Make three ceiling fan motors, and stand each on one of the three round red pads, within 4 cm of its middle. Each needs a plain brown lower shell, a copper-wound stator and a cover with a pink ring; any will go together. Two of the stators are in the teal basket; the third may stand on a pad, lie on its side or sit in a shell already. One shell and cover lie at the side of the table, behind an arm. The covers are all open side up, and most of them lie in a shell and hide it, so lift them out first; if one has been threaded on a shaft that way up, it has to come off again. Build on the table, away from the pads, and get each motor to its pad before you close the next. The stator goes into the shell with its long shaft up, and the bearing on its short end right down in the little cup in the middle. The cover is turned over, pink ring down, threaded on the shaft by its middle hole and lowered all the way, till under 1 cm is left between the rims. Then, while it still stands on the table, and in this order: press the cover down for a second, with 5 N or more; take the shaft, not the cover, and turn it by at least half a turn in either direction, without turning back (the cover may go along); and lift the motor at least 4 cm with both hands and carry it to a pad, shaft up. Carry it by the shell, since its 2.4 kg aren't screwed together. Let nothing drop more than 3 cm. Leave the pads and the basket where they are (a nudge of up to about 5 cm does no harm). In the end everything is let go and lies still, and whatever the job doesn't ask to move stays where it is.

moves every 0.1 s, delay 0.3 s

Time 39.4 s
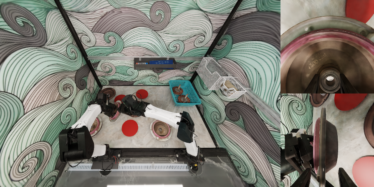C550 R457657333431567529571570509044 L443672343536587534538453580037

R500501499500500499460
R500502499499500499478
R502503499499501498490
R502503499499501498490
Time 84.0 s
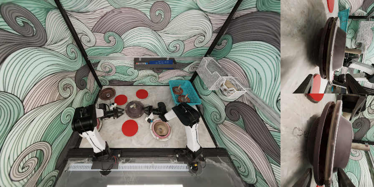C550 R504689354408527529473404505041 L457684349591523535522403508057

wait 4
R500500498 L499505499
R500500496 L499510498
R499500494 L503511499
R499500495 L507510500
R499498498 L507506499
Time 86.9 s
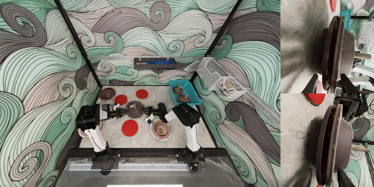C550 R504690352408527529474404505041 L463688351590524535522403508041

R500500500500500500460 L499499501501500500460
R499500500500500500477 L500498501501500499477
R500501500500500500476 L500499500501500500476
R500501499500500499476 L500499500501500500476
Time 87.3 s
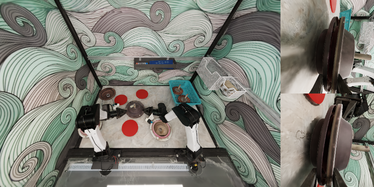C550 R504689352408527530474404505024 L463688352590524536523403508024

L500499500501500500476
hold
hold
R500497499 L500494500
R500492500 L500489500
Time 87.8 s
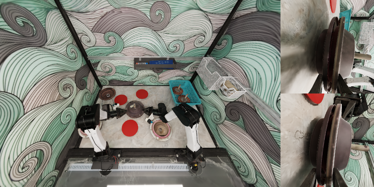C550 R504689352408526530474404506025 L463688352590524536523403508025

R500487499 L500485500
R500483500 L500480500
R500480500 L500476501
R500477501504500501490 L500473502504501501490
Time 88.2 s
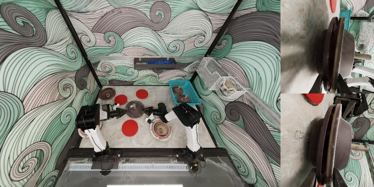C550 R504689352409528529473404507025 L463688351590524536522403509025

R499478503506500502490 L500474503505501501490
R499480504508500502490 L500474505508501500490
R499480506510499503490 L499475507509502500490
R499480507510500503490 L499475507510502500490
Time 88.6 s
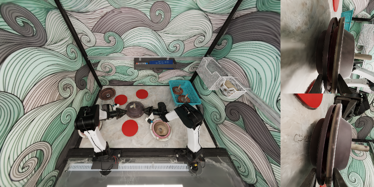C550 R504688351409531528472405514025 L463687350590526535522404515025

R499480507510500503490 L500475507510502500490
R499480507510500503490 L500475507510502500490
R499481507511500502490 L500476508510502500490
R499481507511500502490 L500477509511502500490
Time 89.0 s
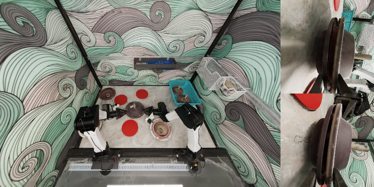C550 R504688350409532527472405515025 L463687350590527535522404517025

R499481507512500502490 L500478510512502499490
R498482507512499502490 L500479510512502499490
R498484507511499502490 L500482510511502499490
R498487506510499502490 L501485509510503499490
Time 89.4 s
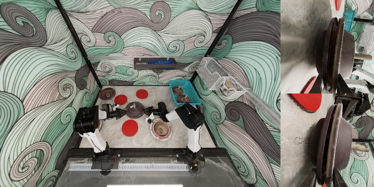C550 R504687350409532526472406516025 L463686349589528535523404519025

R498490505508499502490 L501488507508502499490
R497492503506499502490 L501490505506502498490
R498495501503498501490 L501493502503501498490
R498496500 L501495500
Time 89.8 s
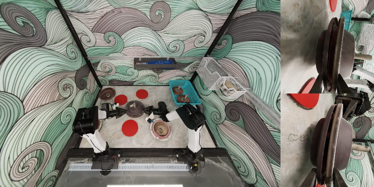C550 R504684352409529530472404510025 L463683351589527536524404512025

R498497499 L501496499
R497498498 L501496499
R497498498 L501497499
R498498499 L501497499
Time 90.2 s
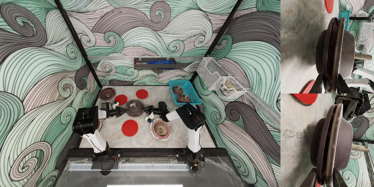C550 R504684352409528531473404507025 L463682352589526537524403509025

R499498499 L501497498
R498499498 L501498498
R498499497 L501498498
R499500498 L501499497
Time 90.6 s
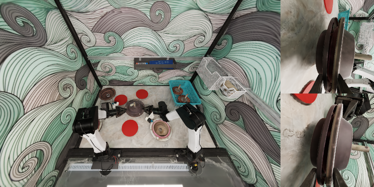C550 R504683353409528531473404506025 L463682352589526537525403508025

L501499497
R499500498 L501499497
R499500497 L501499497
R499500498 L501499497
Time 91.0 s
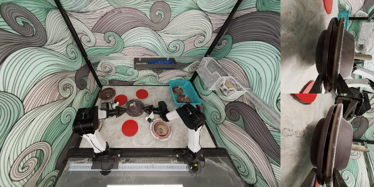C550 R504683353409528530472404506025 L463682352589526537524403508025

L501499497
L501499498
R499495499 L502495498
R498491499 L503492498
R497486501 L504487499
R496481502 L505483499
R496478505 L507480501498501498490
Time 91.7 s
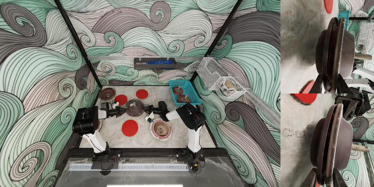C550 R504683353409528530473404507025 L463681352589526537524403509025

R496476507498502500490 L508478503497501498490
R501470516 L510473513497502498490
R506465523499503500490 L513468521497503499490
R507468531500503500490 L515471532498504499490
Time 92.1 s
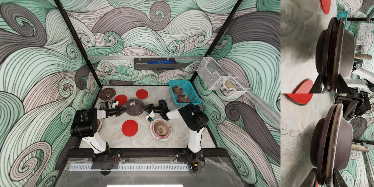C550 R504678353408528528473404507025 L463676352589526538524403510025

R507472534501503500490 L516476537499504499490
R504483525 L513488528499503499490
R505494525499503498490 L513498529497504499490
R506501527496503498490 L514504532495504499490
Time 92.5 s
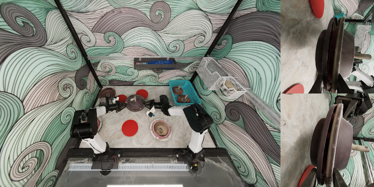C550 R506669361408527529474404507025 L465667360589526537524403509025

R505504525496503498490 L513507530495503500490
R505503531498503499490 L514505535497503500490
R505502534 L514503537498503501490
R504503531499502499490 L513505534498502501490
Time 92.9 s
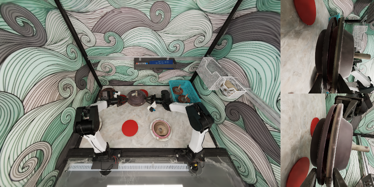C550 R509664369409527532474404507025 L468661370591525534524403507025

R505503533500503499490 L515505537499503501490
R507504534500503499490 L516506538499503501490
R505506530499503499490 L514508534
R506507532500503500490 L515509536499503501490
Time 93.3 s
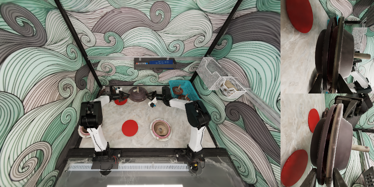C550 R512662380410527535474404508025 L471659381592524531523403507025

R507508534500503500490 L516510537499503501490
R505507531 L514509533
R506509533501503500490 L515511535500502501490
R507510534501503500490 L516513536500503501490
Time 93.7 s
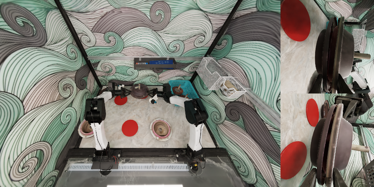C550 R516662390411527538474404509025 L474659392593525528524403506025

R505509532501503500490 L515512533
R506515532503503500490 L516519533503502501490
R504519531504502501490 L515524532503502501490
R502516526504502501490 L513522526503502501490
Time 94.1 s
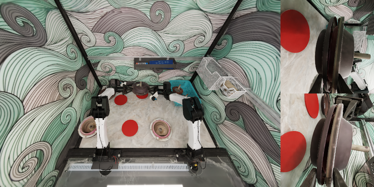C550 R519664400412526541475404508025 L478661404594524526524403504025

R501523521504502501490 L512527523505502501490
R499527516504501501490 L511529519507501501490
R497530514505501501490 L508532516508501501490
R496531512505501501490 L508533513508500501490
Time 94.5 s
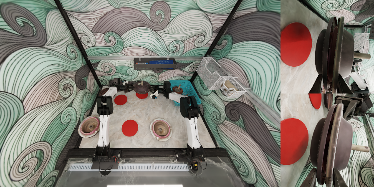C550 R522671406413527542475404509025 L480668411594524524524403504025

R496521508505501501490 L508524510508500501490
R496516508506501501490 L507519508508500501490
R495513507506501501490 L507517507507500501490
R495511506505501501490 L507516506507500501490
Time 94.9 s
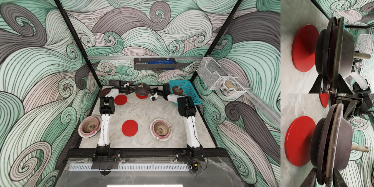C550 R522682408413527542475404510025 L481679413594524523524403506025

R494514505504501501490 L506519505505500501490
R493515503503501500490 L505521504504500501490
R492514503 L504521504504500501490
R492511503 L504518503504500501490
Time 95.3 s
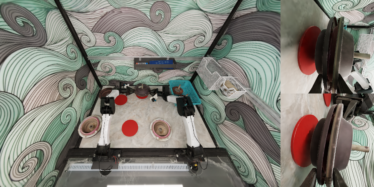C550 R522684409413526543475404509025 L481681414594524524524403504025

R492510501502501500490 L502516502503500501490
R491509499501501500490 L500514501502500501490
R490511498500502500490 L498514500501501500490
R490512496 L498515499500501500490
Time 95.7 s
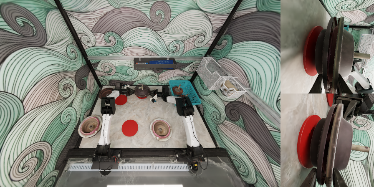C550 R522687409413527542475404510025 L481685413594524523524403505025

R490512496 L500515499
R490511497 L500514499
R490510498 L501512500
R490510498 L501512500
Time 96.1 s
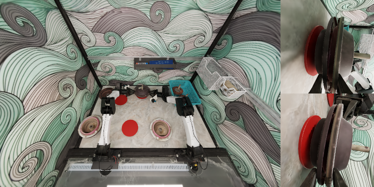C550 R522687408414527542475404510025 L481685413594524523524403505025

R490510498 L501512500
R490510498 L501512500
R491509498 L501512500
R493509498 L502511499
R495509498497501500490 L502510500
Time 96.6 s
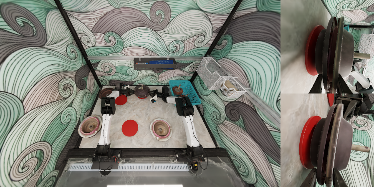C550 R522688408414526543475404509025 L480686413594524523523403504025

R496508498496500500490 L503510499497499501490
R497508498496500500490 L504509499497499501490
R498508498495500500490 L504509499497499501490
R498508497495500500490 L503509499497499501490
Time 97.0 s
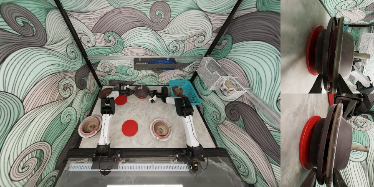C550 R521688409414526545475403507025 L479686414595522523523403501025

R498508497495500500490 L503509499497499501490
R498508497495500500490 L503509498497500501490
R498508497496500500490 L503509498497500501490
R498508497496500500490 L503508498497500502490
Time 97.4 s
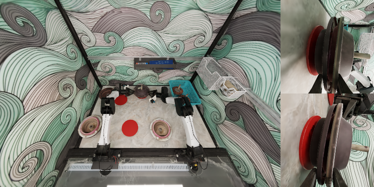C550 R521688409414525545475403507025 L479686414595522523522403501025

R498507497496499499490 L503508498497500501490
R498507497496499499490 L503508498497500501490
R498507497496499499490 L503508498497500501490
R498507497496499499490 L503508498497500501490
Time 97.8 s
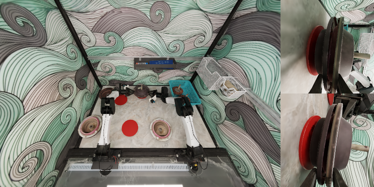C550 R521688409414525545475403507025 L479686414595522523522403502025

R498507497496499499490 L503508498497500501490
R498507497497499499490 L503508498497500502490
R499507497497499500490 L503508498
R499507497 L503508498497499502490
R499507497 L503508497
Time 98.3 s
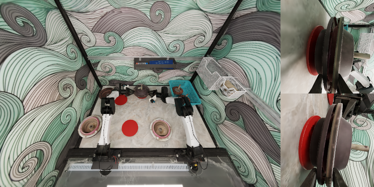C550 R521688409414525545475403508025 L479686414595522523522403502025

R498507497 L502508497
R499507497497499499522 L502508497498499501522
R499507497497499499522 L502508497498499501522
R499507497498499499519 L502508497498499501519
R508511500496502499500 L495512499496497503500
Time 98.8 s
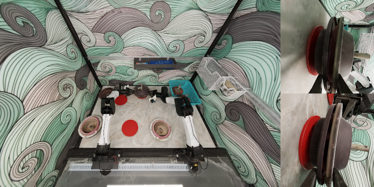C550 R521688409414526545475403508026 L479686414595522523522403502026

R508511500495502499500 L495512499495497503500
R508511500495502499500 L495511499495497503500
R508511500495502499500 L495511499495497503500
R508511500495502499500 L494508501496497503500
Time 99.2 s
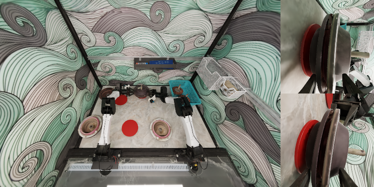C550 R518687408413525543475403505046 L481685414596520521521402499046

R508511500495502499500 L490504505499496503500
R517507496496502499500 L480500503500497503500
R528503493496503499500 L471496501500497502500
R537496490497503499500 L465491498
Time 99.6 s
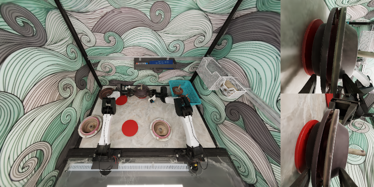C550 R518687408413525543475403505046 L483687412596521519521402503046

R542481491501503500500 L458483498
R542477496501506499500 L457479499503497503510
R536476499501507499500 L460475500504497504510
R525471502499510498500 L467473501505496510505
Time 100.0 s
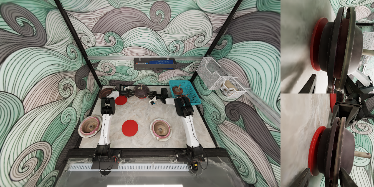C550 R522690402412528540475404511046 L477689410595525520524403507046

R519466505498513498500 L472473503505495515500
R520464507495518497500 L472477504505494519500
R523464509492523497500 L470480504505493522500
R526467507490526497500 L465486503504492523500
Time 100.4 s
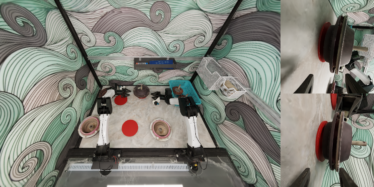C550 R530688401415531543474405517046 L467685410591533524532405508055

R528471506489527497500 L462489502503491525500
R531474504488528498500 L459491502503491525500
R533475503488529498500 L457492502503492526500
R536476500489529498500 L455493501503492526500
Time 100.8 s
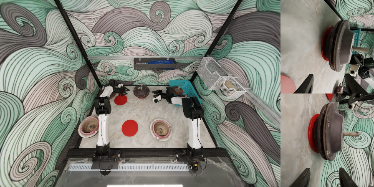C550 R534681401425537554476408530046 L461680410581551530551414507055

R537476499490530498500 L453493501503492526500
R539477496490530499500 L450492500503493526500
R540478494491530499500 L448491499503493526500
R542478492491530500500 L445492499503493526500
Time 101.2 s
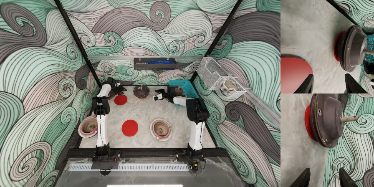C550 R540677400437545563482412545046 L453679409566567534568428510055

R543478490492531500500 L443492499503493527500
R545479488493531500500 L441492499503493527500
R547479486493531500500 L440494499503493527500
R547480485494531500500 L438497499502494526500
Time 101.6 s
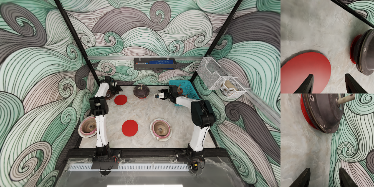C550 R549673397456554571495419559046 L440678408543582538585449513055

R547481484495530500500 L437500499502494525500
R541484487497525500500 L448501499501495520500
R541485486498524500500 L449503500502495519500
R543484485498525500500 L448502502503495519500
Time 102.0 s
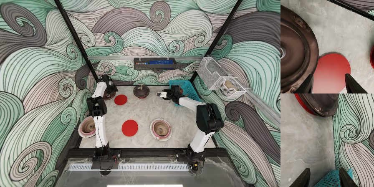C550 R558669393471560575508424564046 L428677407523589540594469516055

R540484486499523500500 L454501504503496516500
R542480484499525500500 L454500506504496514500
R546480481499527500500 L456501507504496513500
R551481476499530500500 L466501507504497510500
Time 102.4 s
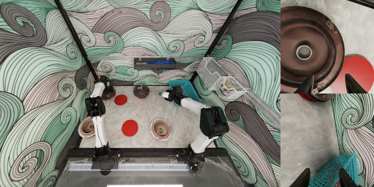C550 R566668387486565575522428566046 L415681405504592538598488519055

R554481473499532501500 L475502505503497507500
R557482472500533501500 L484503504502498504500
R557483472500533501500 L487502504502498502500
R557484471500533502500 L488501505502498501500
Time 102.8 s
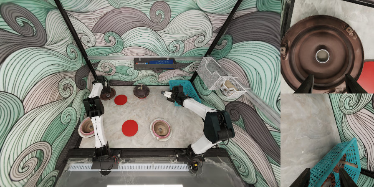C550 R572665382498567574534431564046 L407680406495592540598497520055

R556485471500533502500 L489501505502498501500
R556485470500533503500 L490501504502498501500
R554486470500532504500 L492501504
R553487473500532505500 L495502504
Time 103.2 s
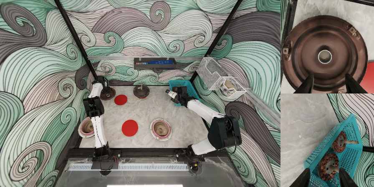C550 R586662374517570569554434553046 L406681406493591540598498520055

R551486477500531506500 L499503503
R548485485500529509500 L500504502
R546484492501527511500 L501506500
R541491500501523514500 L501508499
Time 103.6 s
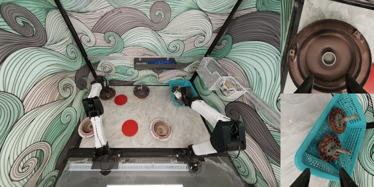C550 R598663366529575559570441541046 L403679407492590542598499521055

R535502505498520517500 L501507499
R529509511497515520500 L501506499
R525509517498511522500 L501502499
R522508521500508523500
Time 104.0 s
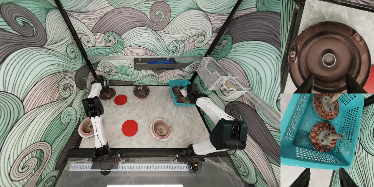C550 R609661366531580551584452524046 L403680407492590542598499521055

R519507521502505522500
R513503516502503517500
R511501514503502515500
R510499513503501512500
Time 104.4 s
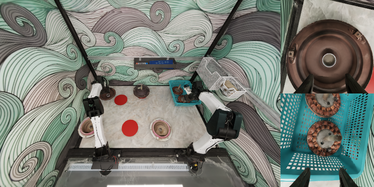C550 R615667373516588545595474518046 L403681407492591542598499521055

R512498513504501511500
R514498510503502509500
R513496508503502506500
R513495508503502505500
